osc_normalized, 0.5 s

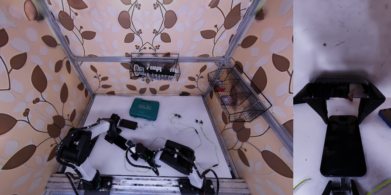R 212 119 15, 42 75 -50, 87 -49 0, 18. L 288 248 15, 3 7 -100, 88 -48 0, 71. Camera -58 -25 896, 65 3 -76, 3 -100 -2

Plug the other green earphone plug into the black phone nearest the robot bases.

[0.011, 0.011, 0.018, 0.026, -0.014, 0.000, 1.00, -0.013, -0.018, -0.002, -0.016, 0.015, 0.000, 0.34]
